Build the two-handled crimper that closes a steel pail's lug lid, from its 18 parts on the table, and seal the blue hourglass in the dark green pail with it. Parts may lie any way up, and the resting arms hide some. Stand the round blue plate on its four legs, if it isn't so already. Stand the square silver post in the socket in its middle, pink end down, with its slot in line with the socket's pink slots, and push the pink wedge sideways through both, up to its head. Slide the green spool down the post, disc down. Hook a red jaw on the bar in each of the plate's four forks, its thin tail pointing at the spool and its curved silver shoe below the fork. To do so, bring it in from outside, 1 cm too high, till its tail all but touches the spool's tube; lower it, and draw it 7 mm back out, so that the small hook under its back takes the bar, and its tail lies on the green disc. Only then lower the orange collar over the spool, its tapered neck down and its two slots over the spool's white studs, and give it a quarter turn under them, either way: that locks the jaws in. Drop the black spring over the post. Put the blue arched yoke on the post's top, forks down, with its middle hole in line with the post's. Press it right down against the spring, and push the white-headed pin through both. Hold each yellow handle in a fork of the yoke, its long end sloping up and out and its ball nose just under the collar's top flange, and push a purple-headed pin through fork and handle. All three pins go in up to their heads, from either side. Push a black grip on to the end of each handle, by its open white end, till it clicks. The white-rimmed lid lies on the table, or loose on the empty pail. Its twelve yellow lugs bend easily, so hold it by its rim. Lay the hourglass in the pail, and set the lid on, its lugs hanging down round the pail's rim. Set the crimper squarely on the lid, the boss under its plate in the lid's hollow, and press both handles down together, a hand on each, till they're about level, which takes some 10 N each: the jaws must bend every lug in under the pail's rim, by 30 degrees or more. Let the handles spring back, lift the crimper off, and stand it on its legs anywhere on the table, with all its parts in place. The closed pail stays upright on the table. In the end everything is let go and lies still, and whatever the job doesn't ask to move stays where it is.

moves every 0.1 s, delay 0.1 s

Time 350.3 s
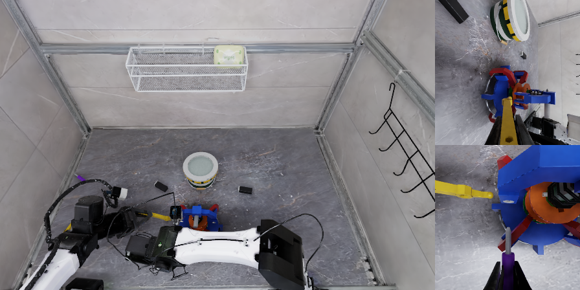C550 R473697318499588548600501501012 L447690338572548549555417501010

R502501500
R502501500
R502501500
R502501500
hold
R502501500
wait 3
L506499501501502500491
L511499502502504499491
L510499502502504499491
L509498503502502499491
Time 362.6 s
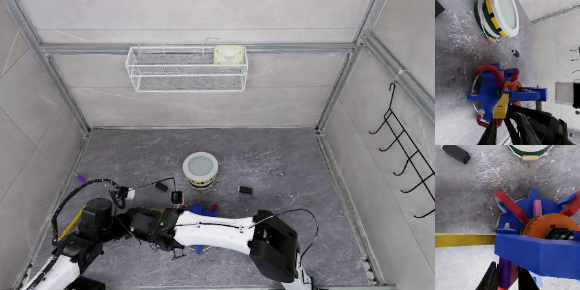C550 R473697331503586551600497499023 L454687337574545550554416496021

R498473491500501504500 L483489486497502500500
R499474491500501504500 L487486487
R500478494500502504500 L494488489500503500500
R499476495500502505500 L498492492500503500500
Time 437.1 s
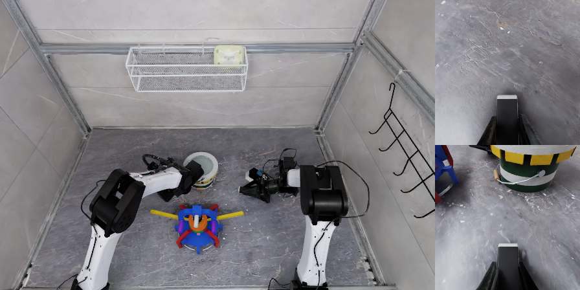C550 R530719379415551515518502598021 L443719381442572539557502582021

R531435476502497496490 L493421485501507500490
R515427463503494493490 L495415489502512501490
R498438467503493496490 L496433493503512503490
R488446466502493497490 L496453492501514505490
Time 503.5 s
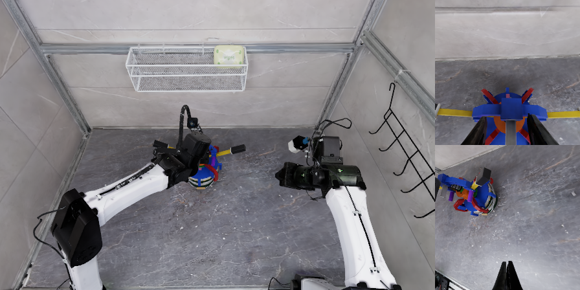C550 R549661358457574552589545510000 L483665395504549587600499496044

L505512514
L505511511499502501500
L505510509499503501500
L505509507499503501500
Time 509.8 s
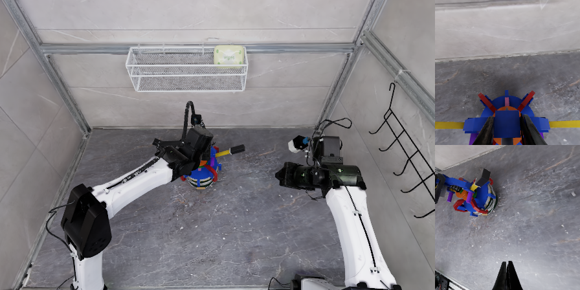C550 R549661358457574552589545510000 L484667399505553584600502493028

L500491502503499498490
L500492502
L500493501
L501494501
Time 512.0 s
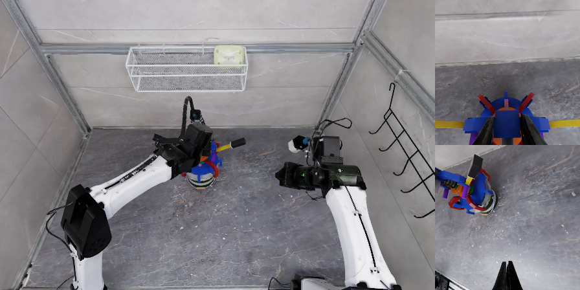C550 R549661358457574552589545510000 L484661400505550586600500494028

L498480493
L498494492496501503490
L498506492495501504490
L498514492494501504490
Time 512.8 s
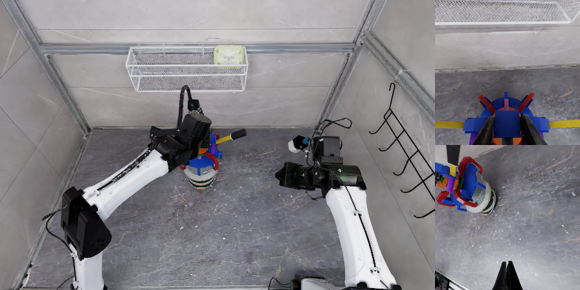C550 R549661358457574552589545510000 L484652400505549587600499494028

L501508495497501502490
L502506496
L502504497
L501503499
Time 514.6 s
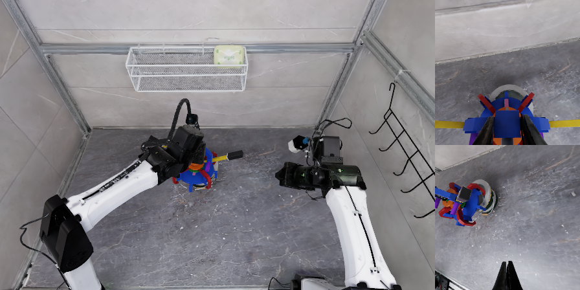C550 R549661358457574552589545510000 L481659388516556581598503479028

L515480470506524495490
L516485469505525497490
L517489468504526497490
L518490468504526497490
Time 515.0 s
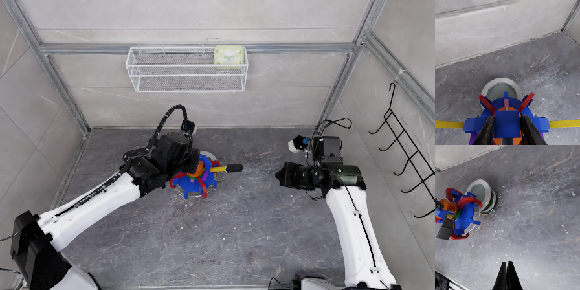C550 R549661358457574552589545510000 L482656378533555577592501461028

L518490467504526497490
L518488467505526496490
L518487467505527496490
L518487466505527496490
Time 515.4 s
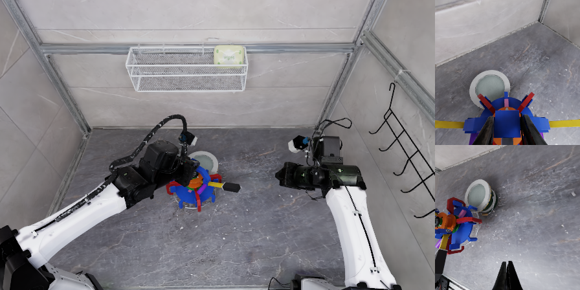C550 R549661358457574552589545510000 L482657367547555568582501443028

L518487466504527495490
L517489464504527496490
L516492474503522496490
L516494474502521497490
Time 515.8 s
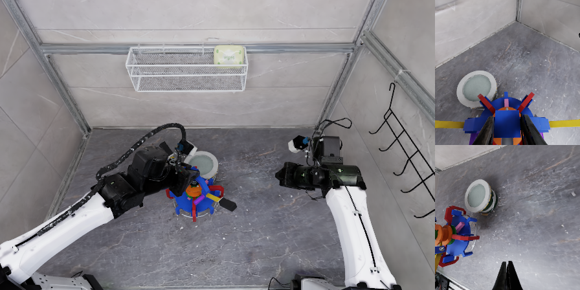C550 R549661358457574552589545510000 L484654358561553559569501428028

L515496476501520498490
L514498474501520498490
L512498479500517498490
L512498480500516498490
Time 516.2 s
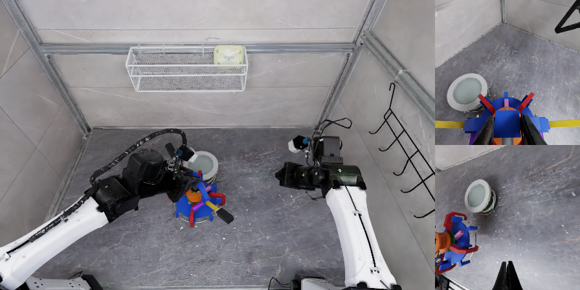C550 R549661358457574552589545510000 L485654353567552553561502421028

L512498482500515497490
L512498482500515497490
L511498482500515497490
L511497482500515497490
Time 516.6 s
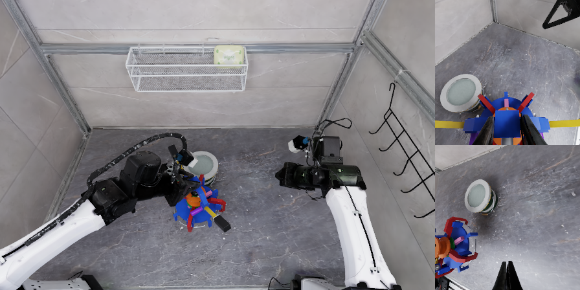C550 R549661358457574552589545510000 L486654349571552547554502416028

L511497482500514497490
L511497484500513497490
L510498487499512498490
L511499489499511498490
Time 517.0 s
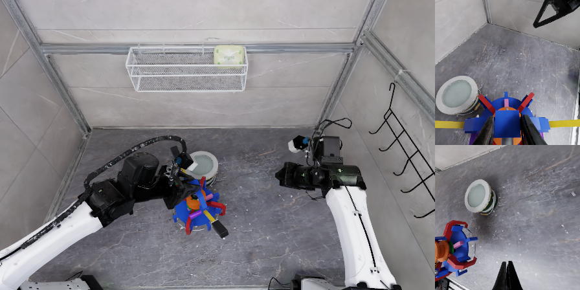C550 R549661358457574552589545510000 L486653346574552544550502413028

L511499490499510497490
L511498492499509497490
L511497492499509497490
L511497492499509497490
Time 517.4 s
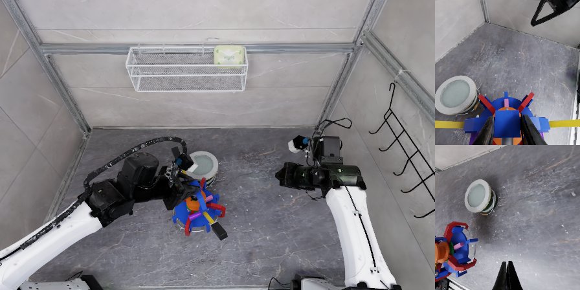C550 R549661358457574552589545510000 L486654345574552542548502412028

L510497493499508497490
L509498495499506497490
L507498497499504498490
L505499500500502498490
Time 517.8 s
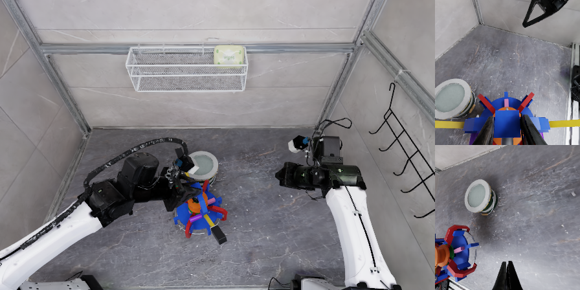C550 R549661358457574552589545510000 L487653343577551537543501410028

L504499502
L503499503
L502499503
L501499502
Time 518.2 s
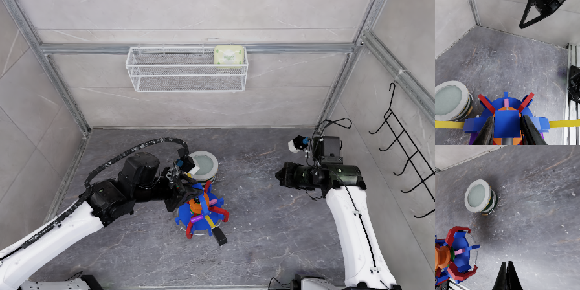C550 R549661358457574552589545510000 L488653343579550536541500409028

hold
hold
hold
hold
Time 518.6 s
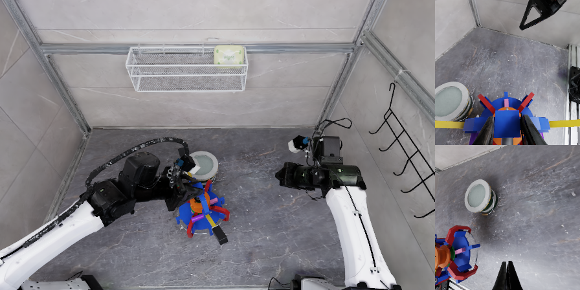C550 R549661358457574552589545510000 L488653343579550536541500409028

hold
L500510501
L500520501
L499530501
L498536500
L498535499
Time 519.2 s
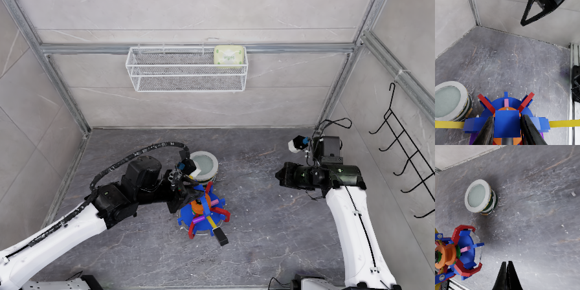C550 R549661358457574552589545510000 L489659344579550536541500409028

L499530501
L500526502
L501523503
L501517503
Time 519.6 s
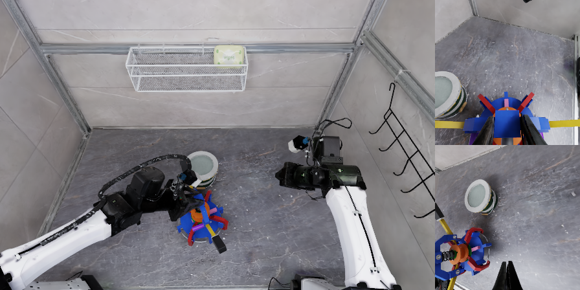C550 R549661358457574552589545510000 L488669343578551535541500409028

L501517503
L500516502
L499516501
L499516501
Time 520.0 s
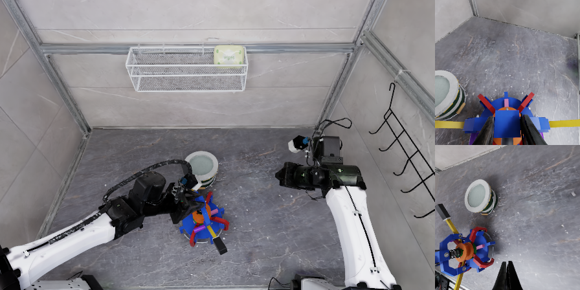C550 R549661358457574552589545510000 L489674344579549536541501409028

L498515501
L498514501
L498514500
L498515500
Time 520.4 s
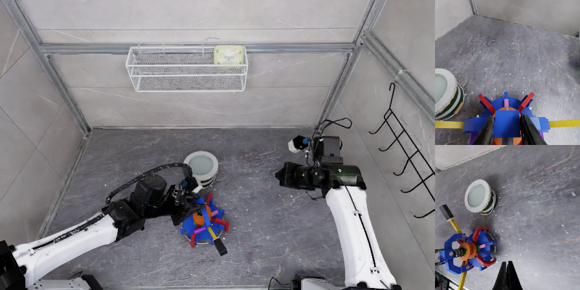C550 R549661358457574552589545510000 L489677344579549536541501409028

L498514500
L498512500
L498509500
L498506500
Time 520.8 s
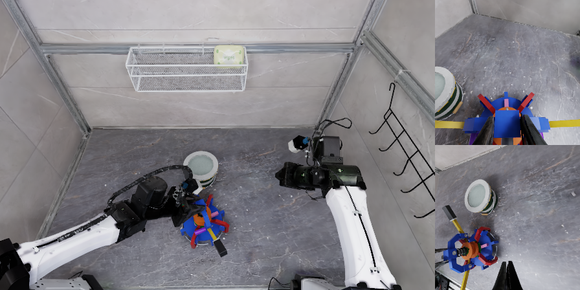C550 R549661358457574552589545510000 L489679344579549536541501409028

L497506500
L497507499
L497507499
L497506499
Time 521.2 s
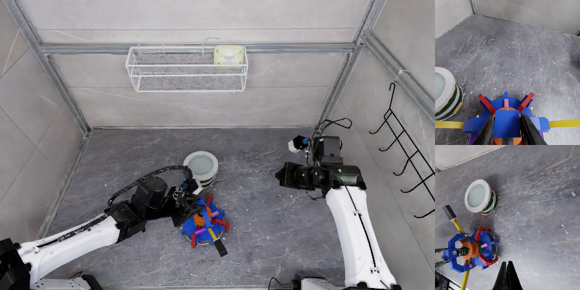C550 R549661358457574552589545510000 L489679344579549537541501409028

L498503500
L499503500
L499503500
L499503499
L499503499
L499503499
L499503499
L499503499
L499503499
L499503499
L499503499
R490512499497496503500 L499503499499501501514
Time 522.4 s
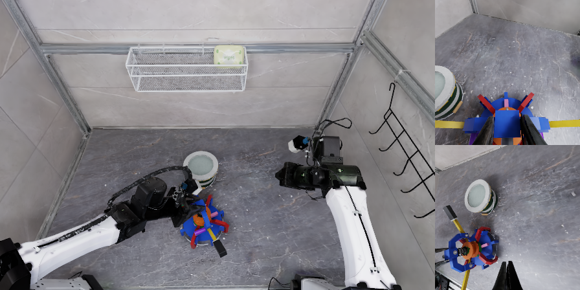C550 R549661358457574552589545510000 L489680344579549537542501409028

R480523498494493507500 L499503499499501501513
R473532497492491509500 L499504499498500502510
R467537496491489511500 L486511492494500507500
R465535497492488512500 L477512487492499508500
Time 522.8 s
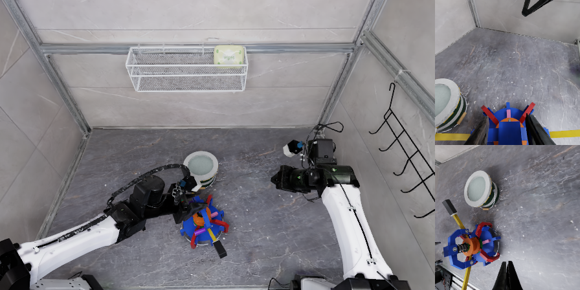C550 R545668357452575544586549510000 L490674345583541538541504409040

R466531498494488513500 L471510483492499509500
R465531499494488513500 L468511480491500509500
R464531498494488514500 L467518478488500510500
R465529498494488514500 L467524479486500511500
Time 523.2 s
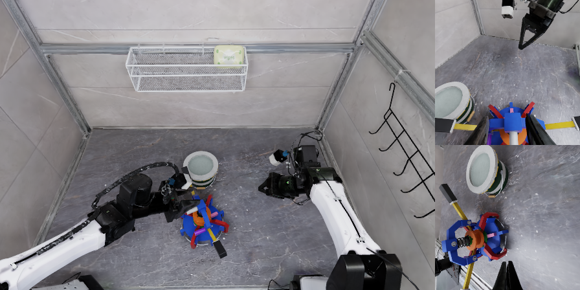C550 R537680356440574531580559513000 L484666344583537541542507409040

R465530497493488514500 L467528484482496511500
R465530497493488514500 L466531489479492510500
R465529495493488514500 L466531494477489509500
R465530494493489514500 L466528496475487507500
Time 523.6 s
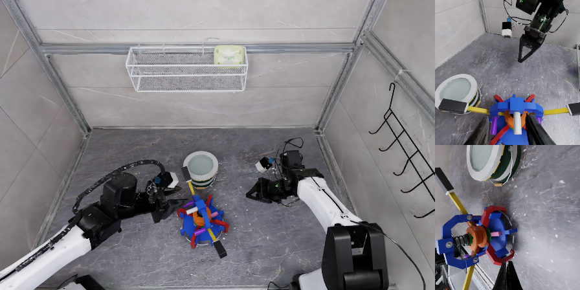C550 R527691356430569517571569515000 L475664343581539544546504411040

R465529494493489515500 L466524497474486506500
R466528494493489515500 L468523497475487505500
R466529494493488515500 L468523496474486504500
R465529493493488515500 L468524495474486503500
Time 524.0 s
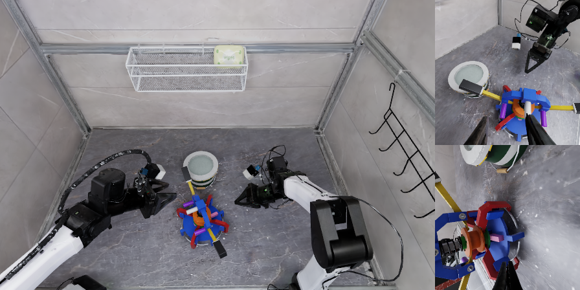C550 R518702355422562503562577514000 L466662346575543551558495419040

R466528492493488515500 L469523494474486503500
R475515493496491512500 L465521495472484502500
R485502496499495509500 L461520496471482501500
R491492500502497507500 L458520497469480500500
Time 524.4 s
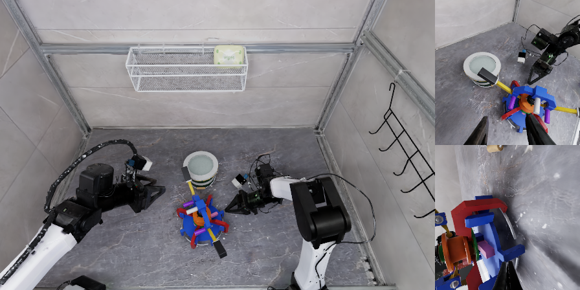C550 R511712353417555491554584511000 L456660350568547557570484430040

R493492499502497505500 L458521496468480500500
R494493498501497504500 L459523495466480499500
R495494497501498504500 L460525495465480498500
R495496497500498503500 L473530489469486499500
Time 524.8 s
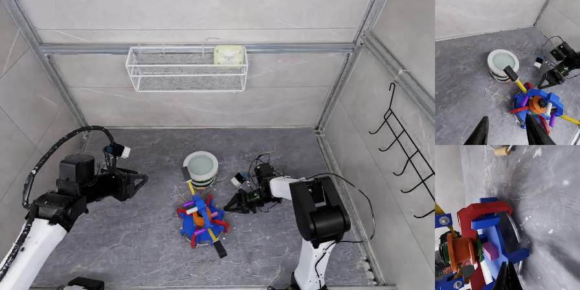C550 R510711354415552491551585513000 L443656355557552564582473449040

R497498497 L477530487470488498500
R498499497 L478529486471488498500
L475526489472487498500
L483526486475491498500
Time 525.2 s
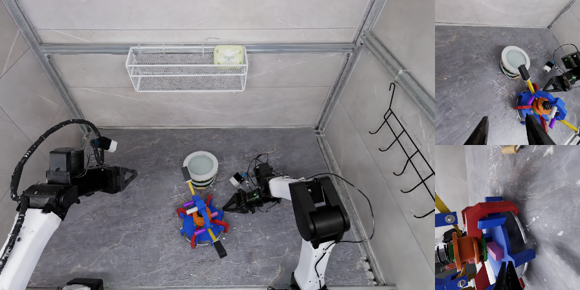C550 R508710353414550490549586514000 L434655358550558564587465465040

L487527484476492498500
L489527484477493498500
L488525485478493498500
L489524486478493498500
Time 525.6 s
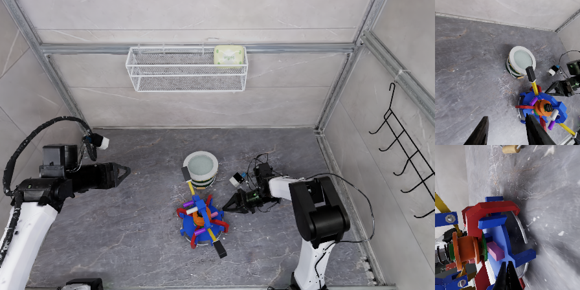C550 R508710353414550490549586514000 L429655359546562564588461475040

L491525485479493498500
L492525485479494498500
L491525484479494498500
L491525485479494499500
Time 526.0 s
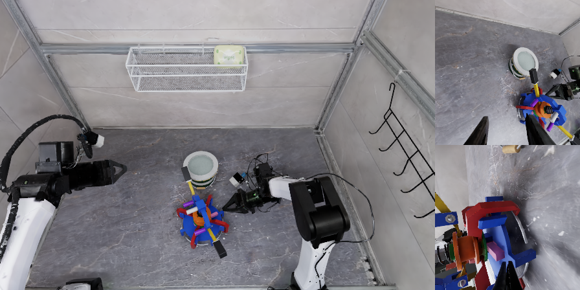C550 R508710353414550490549586514000 L426655359544564564589458481040

L494525484480495499500
L497526483481497499500
L497527482482497499500
L498527483483497500500
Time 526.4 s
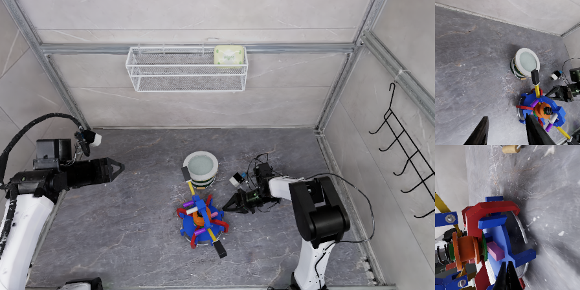C550 R508710353414550490549586514000 L425654360543565563589457484040

L498526483483497500500
L499526483483498500500
L499525483484498500500
L500520484487499500500
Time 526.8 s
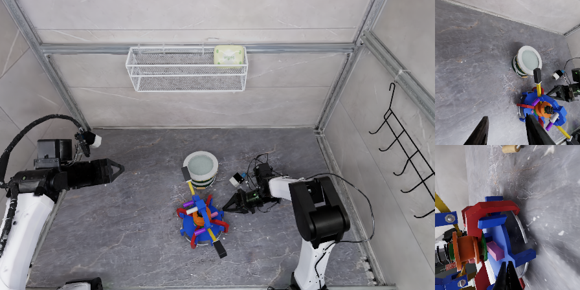C550 R508710353414550490549586514000 L424657359542568560589456487040

L500514486490499499500
L501510489492500499500
L501508492495500499500
L501505495497500500500
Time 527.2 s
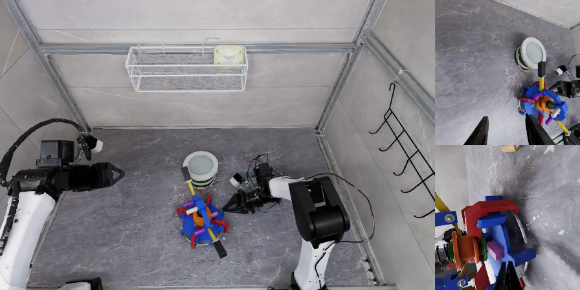C550 R508710353414550490549586514000 L424660356541572555589455492040

L501502498
L501502499
hold
hold
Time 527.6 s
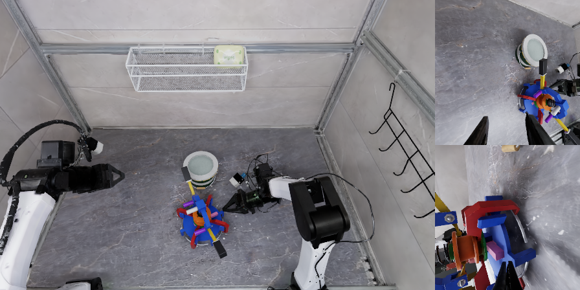C550 R508710353414550490549586514000 L424661356541574554589455493040

R495501497500499501500
R491501495500499502500
R490500496
R490498499
R490496502501501503500 L500498501
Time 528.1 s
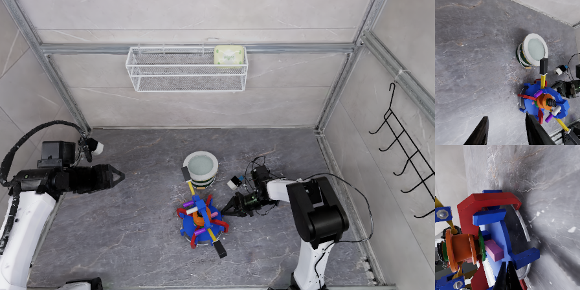C550 R506712350414550487549586513000 L424661355541574553589455494040

R491495502501501503500 L500498501
R492495502502501503500 L500498501
R491495501502501503500 L500498501
R491495501502500503500
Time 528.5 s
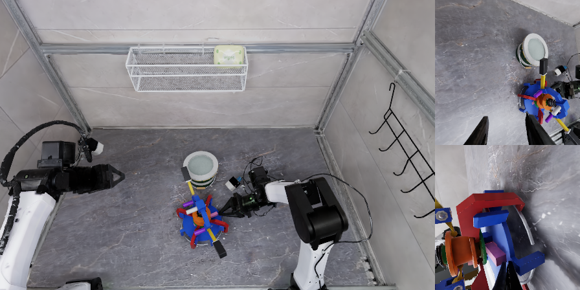C550 R504712349414549487548587513000 L424661355541574553589455494040

R491495501
R494495503
R496495503
R497495504
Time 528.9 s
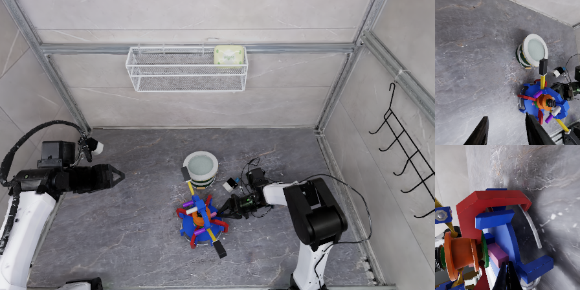C550 R502712348414549487547587513000 L424661356541574554589455493040

R497495504
R498495504
R498495504
R498495504
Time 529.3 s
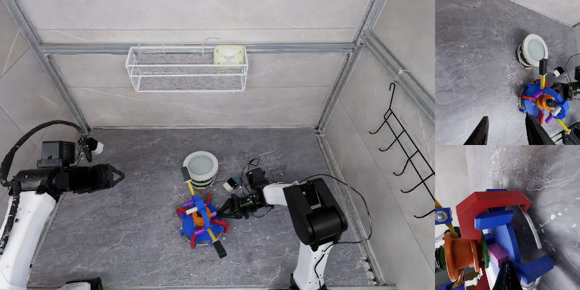C550 R502712348413548487547587512000 L424661356541574554589455493040

R498495503
R498496503
R498498502
R499499500
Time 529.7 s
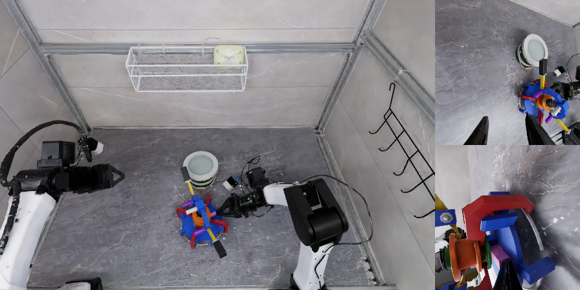C550 R502711349413548489546587514000 L424661356541574554589455493040

hold
hold
hold
R508499504
R517499509499501500500
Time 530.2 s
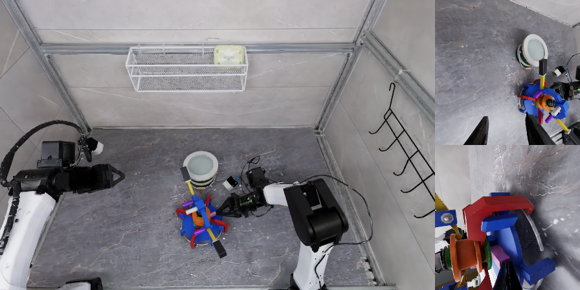C550 R502711349413548489546587514000 L424661356541574554589455493040

R528494510
R535492509
R535493503496500499500
R524497496495498499500
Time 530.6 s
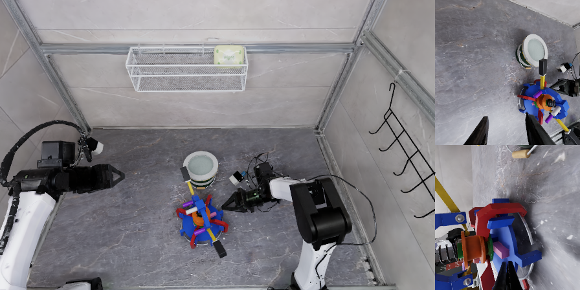C550 R509708354412547492546587516000 L424661356541574554589455493040

R519498493495498499500
R518499493495498499500
R519499495495499499500
R519498498495500499500
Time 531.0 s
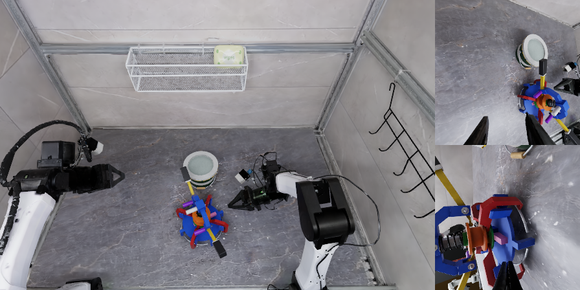C550 R514705354413548490546587517000 L424661356541574554589455493040

R516500497495500499500
R514501496494500499500
R514502496494500499500
R514501497494500499500
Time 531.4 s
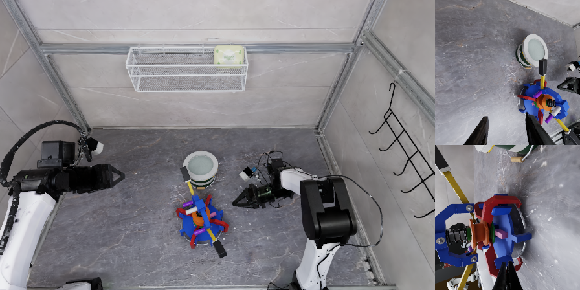C550 R517703355413548491546587518000 L424661356541574554589455493040

R513502497494500499500
R510504496494500499500
R508506496494500499500
R507507496493500499500
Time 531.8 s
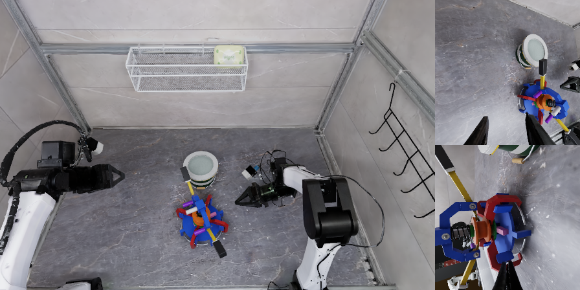C550 R519702355413548490546587519000 L424661356541574554589455493040

R507507497494501499500
R507507498494501499500
R506507498494501499500
R505506498495501499500
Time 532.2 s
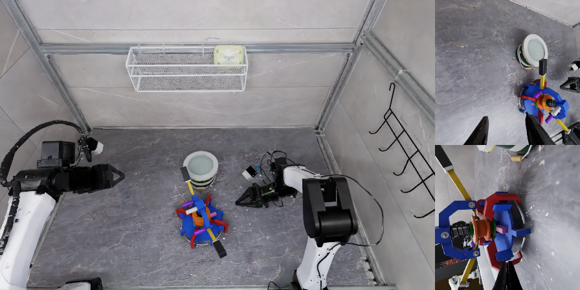C550 R520702355413548489546587517000 L424661356541574554589455493040

R503503498497500499500
R502501498
hold
hold
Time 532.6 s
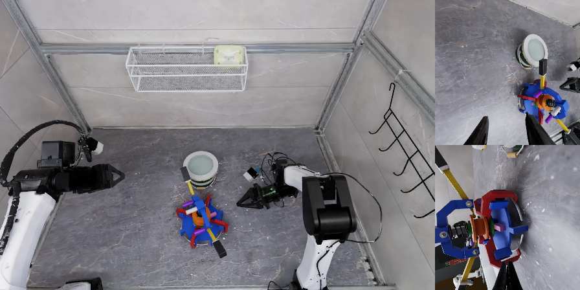C550 R521703354413547488546588514000 L424661356541574554589455493040

R500502500
R500502501
hold
R504491501500500500530
R509481501500500500530
